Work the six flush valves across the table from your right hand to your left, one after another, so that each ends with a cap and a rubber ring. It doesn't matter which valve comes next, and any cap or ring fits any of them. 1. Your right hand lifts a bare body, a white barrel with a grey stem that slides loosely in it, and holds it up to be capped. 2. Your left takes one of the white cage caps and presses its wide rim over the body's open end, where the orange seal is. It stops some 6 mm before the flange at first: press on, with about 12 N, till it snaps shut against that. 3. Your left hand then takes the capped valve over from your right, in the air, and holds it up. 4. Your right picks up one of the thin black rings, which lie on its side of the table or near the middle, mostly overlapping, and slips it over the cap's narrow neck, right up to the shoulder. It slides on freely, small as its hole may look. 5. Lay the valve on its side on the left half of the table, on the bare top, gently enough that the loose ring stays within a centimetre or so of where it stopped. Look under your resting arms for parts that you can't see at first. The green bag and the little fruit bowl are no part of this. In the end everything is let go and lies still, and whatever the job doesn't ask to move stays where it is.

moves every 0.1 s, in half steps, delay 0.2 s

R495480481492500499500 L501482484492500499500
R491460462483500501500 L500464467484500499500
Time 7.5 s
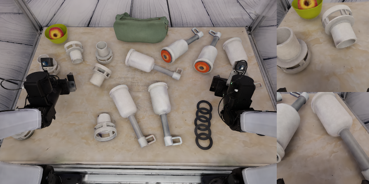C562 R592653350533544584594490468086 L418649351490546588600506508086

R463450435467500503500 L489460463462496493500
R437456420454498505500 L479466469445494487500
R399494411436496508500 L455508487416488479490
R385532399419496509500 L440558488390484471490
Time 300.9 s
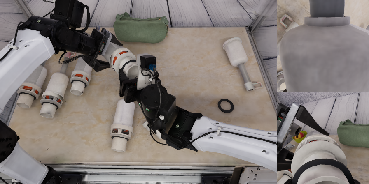C562 R490611333459514590590525537063 L480616349567569527546433558072

R491502502 L509500488
R491502502 L507500490
R491502502 L507500492
R491502502 L502500496
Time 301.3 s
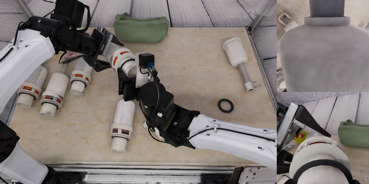C562 R490611335459514590589525537063 L481616348568569526547432557072

R492502503
R492502503
R491502502
R491502502
R491502502
R493502500
R493502500
R494500502
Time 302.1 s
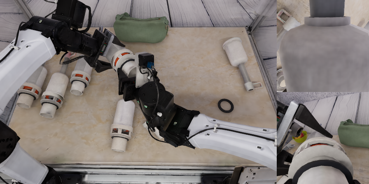C562 R490611335459515590589525537063 L482616348568569525547432556072

R494500502
R494500502
R494500502
R494500502
R492512506491496492490
R490524510482494486490
R490510510487496493490
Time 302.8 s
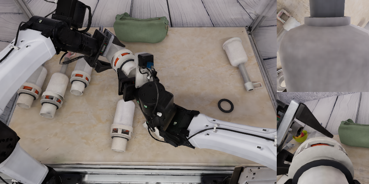C562 R489612335458515590589524537063 L482616348568569525548432556072

R492496509496498501490
R494496505500500503514 L502500496
R494496505501500504514 L502500496
R494494505501500504511
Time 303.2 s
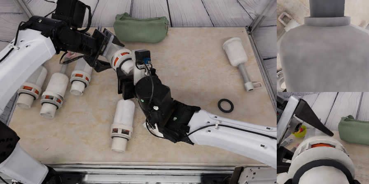C562 R489612336458521588590522538064 L481616348567569526548433557072

R494488505 L502502496
R498482507505502506500 L500506497
R502454509511504514500 L485518507504500509490
R525432481512508516510 L477524515504496512490
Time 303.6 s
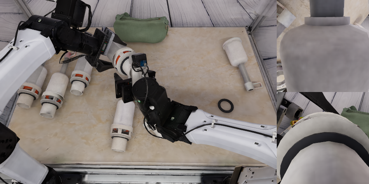C562 R488619335457528586590520539076 L484613346572566523545431557072

R546418452512510516510 L475524517504494512490
R563414427511510514506 L478524517504494512490
R567414416510510513500 L479524516503494510490
R558432428508510511500 L481522515501494512490
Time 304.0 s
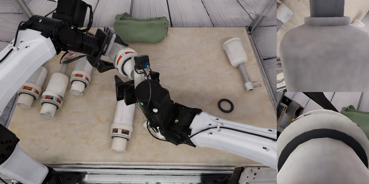C562 R491616331457527586590519539085 L485612345573565522545431556072

R554456439505510506500 L484522512500494510490
R563486477494506499500 L471524482488512524490
R574502509484502495500 L459526453476530538490
R603512537474500492500 L445520444473548553490
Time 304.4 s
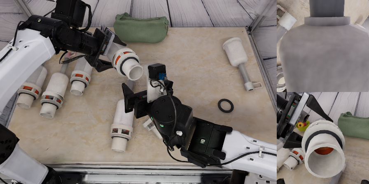C562 R497607319455524586589520540085 L483614347569568524548432555072

R621518546468498491500 L436522438472560562490
R624514547467494493500 L434538450481562567490
R616508547470490493500 L432550461489560568490
R609502550474488492500 L437572477502556569490
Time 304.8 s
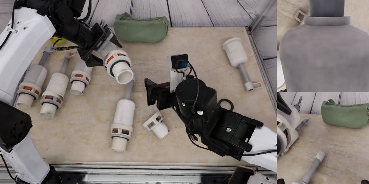C562 R516613326463540584593519532085 L477611345556582511571446544072

R605498556480488493500 L443584498514552567490
R605504558480488490500 L456608506520548563490
R606512563480488490500 L462626516523542560490
R608514563480488487500 L469628516526534551490
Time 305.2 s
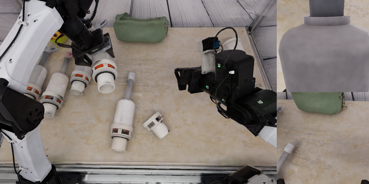C562 R541618337470558576595520523085 L468619344530595504593470521072

R613514565483490488500 L476616521529528541490
R614518567483490485500 L488606517524518525490
R617524567483492485500 L497600515515510513490
R618528566482492483500 L500586510509504506490
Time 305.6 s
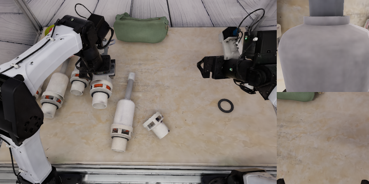C562 R563626347475572565597518517085 L463643342507600504600493502072

R620532565481494482500 L502574503505500504490
R621536563481494482500 L502558496499500506490
R621542563478494481500 L497546490495500506490
R622548561478496481500 L497532487493500508490
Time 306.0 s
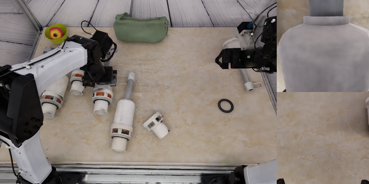C562 R584635357481583553598514512085 L462656342505600508600495499072

R624554557475496481500 L494530482489500508490
R609542548481498482500 L494528479489500508490
R596528543487500483500 L494526479489500508490
R558492534499500486500 L494526479489500508490
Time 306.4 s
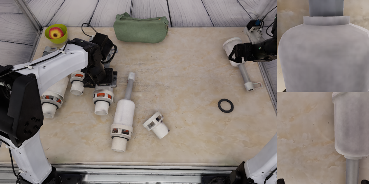C562 R604646368486590541599510510085 L463657342505599509600495499072

R529462531510500487500 L494526479489500508490
R513458520513498490500 L493526480489500508514
R508464517511498492500 L495526481489500508514
R508466517511498492500 L494524482489500508512
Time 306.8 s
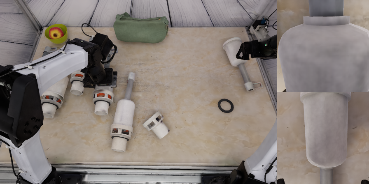C562 R614649372490592538599507508085 L463657342505600509600495499073

R508466517511498492500 L494522482490500507500
R509466516511498492500 L493514485492498506500
R508466517511498492500 L494506492
R508468514511500492500 L496502495
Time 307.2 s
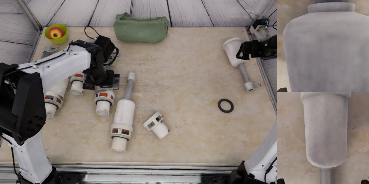C562 R614649372490592538599507508085 L462660341503600506600498498085

R507472512510500493500
R504476509508500494500
R500480507506500498500
R499484506
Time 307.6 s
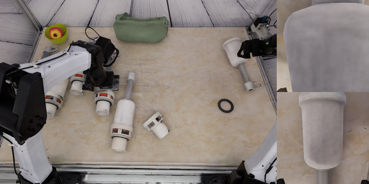C562 R615647373492591540600504509085 L462660340501600504600499499085

R498490504
hold
hold
hold
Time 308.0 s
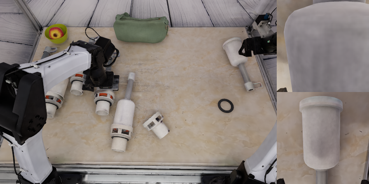C562 R615645374494590542600503509085 L462660340501600504600499499085

hold
L498480494498500501500
L495462486496500501500
L493434485494500502500
L495410484
L499394486
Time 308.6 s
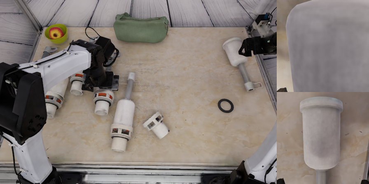C562 R615645374494590542600503509085 L461659339500600502600500499085

L504388482503496498500
L534390472514484495494
L562394460526470491494
L593412437532460489500
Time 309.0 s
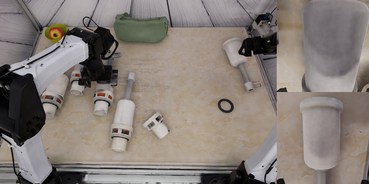C562 R615645374494590542600503509085 L462648338499600500600501500084

L609428425535450486500
L607456413533446487500
L606474414533442487500
L603488417533442487500
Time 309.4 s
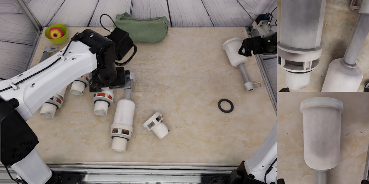C562 R615644374493590542600503509085 L478637326500599512599498513080

L603494421535442486500
L602502422535442486500
L599514422533444487500
L600532426530444490500
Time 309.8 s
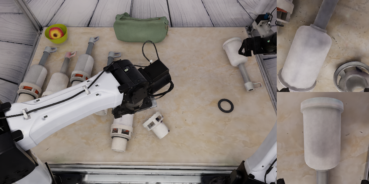C562 R615644374493590542600503509085 L496637308498597525595494531080

L598538428530446490500
L587526439524460489500
L572514450518476491500
L537496477512484493500
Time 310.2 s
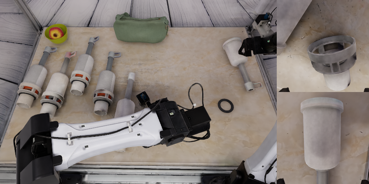C562 R615644374493590542600503509085 L515644292495593537587486547080

L512488499509488496500
L493488510507492500500
L491490512506494501500
L494490509
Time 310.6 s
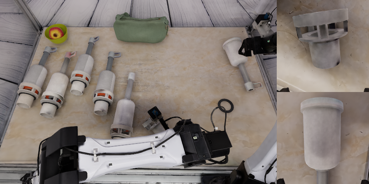C562 R615644374493590542600503509085 L523646286496591541583480552080

L493490508
L496492508
L496494505
L498494504
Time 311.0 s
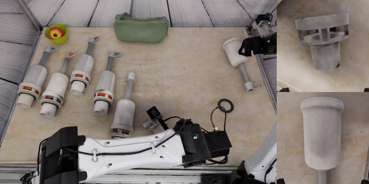C562 R615645374493590542600503509085 L523646287495590542582480553080

L500496503
L501496502
L501496502
hold
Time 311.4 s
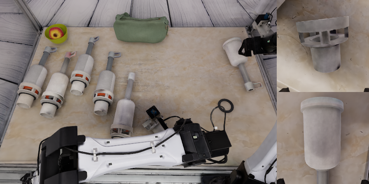C562 R615645374493590542600503509085 L522646287494590543582480553080

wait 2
L504488502498528504494
L508478507497554510494
L510468510497586515500
L510460510496606518500
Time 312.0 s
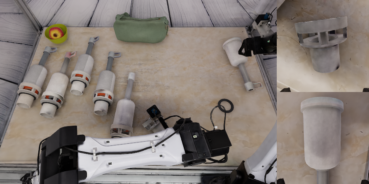C562 R615645374493590542600503509085 L522645288495590543585481549076

L509462506495614519500
L510470503494618522500
L510482500493618523500
L509488498493618523500
